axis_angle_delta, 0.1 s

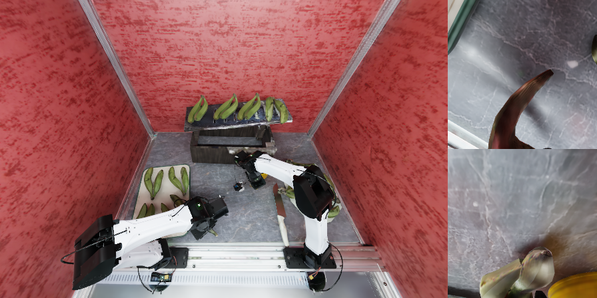R 322 -123 47, 8 -28 -96, 93 37 -3, 17. L 106 137 60, 6 1 -100, 67 -74 4, 26. Camera -51 59 797, 63 -1 -77, 0 -100 1

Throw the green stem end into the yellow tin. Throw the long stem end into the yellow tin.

right position: -0.2 -0.1 2.5; rotation: 0.60 -0.80 0.00 1.6; gripper: 0.2
left position: -0.5 0.7 1.1; rotation: 0.82 0.57 -0.05 1.8; gripper: 1.8
